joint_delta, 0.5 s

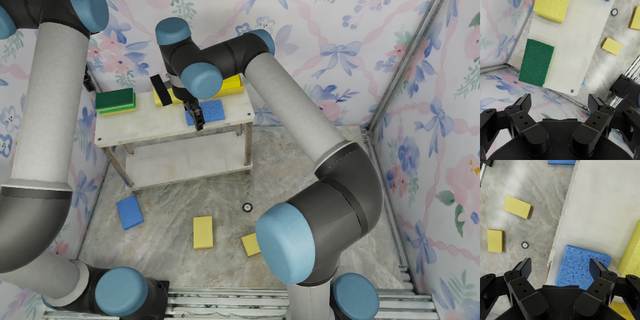R joints -147 -72 64 -84 -91 -86, 454 141 387, 4 -1 -100, 88 48 3, 84. L joints -184 -90 63 -63 -90 54, 462 405 527, 0 0 -100, -85 -52 0, 85. Camera -147 -28 1034, 57 3 -82, 3 -100 -2

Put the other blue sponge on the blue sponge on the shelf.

R607400634423475261501 L500500500500500500499
